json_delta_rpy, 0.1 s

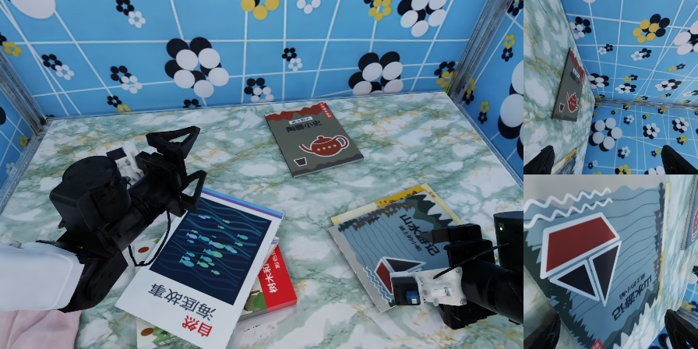R 228 -277 46, 64 12 -76, 76 6 65, 93. L 397 96 168, 83 -54 -11, 10 -5 99, 92. Camera 21 3 542, 65 -2 -76, -7 -100 -3

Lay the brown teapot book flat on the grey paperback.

{"right": {"position": {"x": -4.0, "y": -1.0, "z": 2.2}, "rotation": {"roll": -0.1, "pitch": 1.1, "yaw": 0.1}}, "left": {"grip": 1.00}}
